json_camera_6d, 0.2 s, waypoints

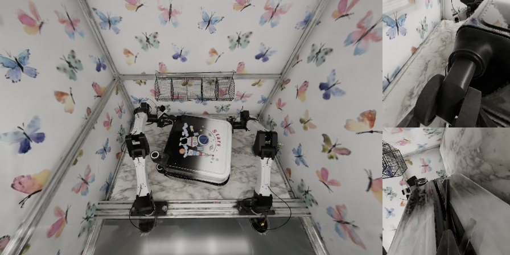R 225 -12 991, -97 3 25, 17 82 55, 0. L -160 -54 958, 90 6 44, 25 74 -63, 61. Camera 897, 0 -63 -78
{"right": {"position": [0.225, -0.012, 0.991], "rotation": [0.193, -0.573, 0.797, 0.168, 0.819, 0.548], "gripper": 0.000}, "left": {"position": [-0.160, -0.054, 0.958], "rotation": [0.362, -0.671, -0.648, 0.251, 0.739, -0.625], "gripper": 0.061}}

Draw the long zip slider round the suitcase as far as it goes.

{"right": {"position": [0.241, -0.005, 0.998], "rotation": [0.382, -0.522, 0.763, 0.195, 0.852, 0.485], "gripper": 0.000}, "left": {"position": [-0.162, -0.053, 0.957], "rotation": [0.364, -0.674, -0.643, 0.244, 0.735, -0.632], "gripper": 0.024}}
